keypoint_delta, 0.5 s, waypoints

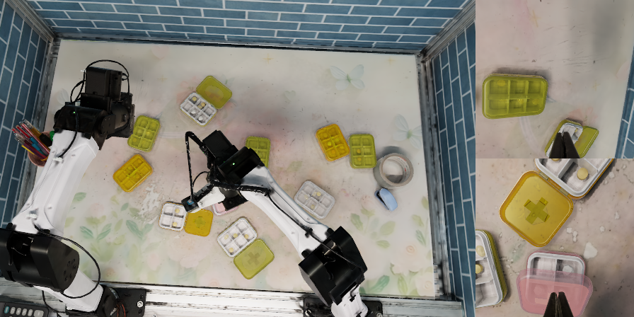R -45 879 105, -28 94 -18, -47 3 88, 1. L -280 805 312, -5 90 44, 12 -43 89, 1. Camera 948, 0 97 23, 100 0 0

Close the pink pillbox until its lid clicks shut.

R496529499498499500493499508 L500500500501498504500502496
